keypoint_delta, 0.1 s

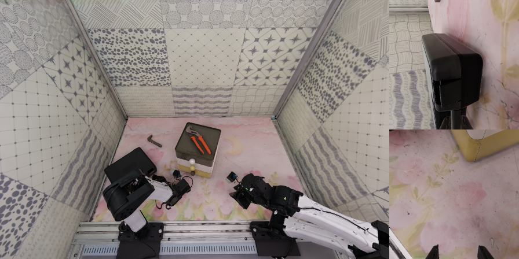R 180 745 238, -44 81 38, 66 1 75, 36. L -220 823 339, -63 30 71, 20 95 -23, 11. Camera 878, 0 77 64, 100 0 0

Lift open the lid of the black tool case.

R500500500497500497503500503 L501493501504512498493498495
